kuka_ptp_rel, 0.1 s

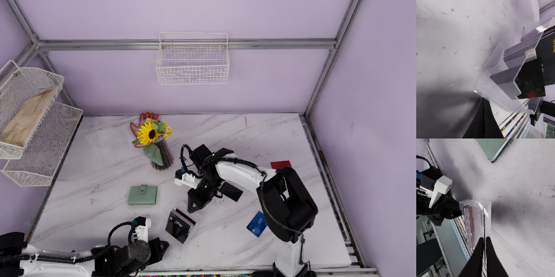R joints 37 106 75 -55 -36 -12, 217 -11 93, -32 51 -80, 67 -48 -57, 3. L joints -71 68 5 17 -18 -79, 121 80 17, 49 -55 -68, 6 -76 65, 0. Camera -115 -65 882, 63 -1 -78, -2 -100 0

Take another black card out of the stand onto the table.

R: PTP_REL {A1 0.02, A2 -0.09, A3 -0.09, A4 0.02, A5 -0.01, A6 0.05}
R: GRIP(0.0)
L: PTP_REL {A1 0.03, A2 -0.27, A3 -0.18, A4 0.01, A5 0.08, A6 0.02}
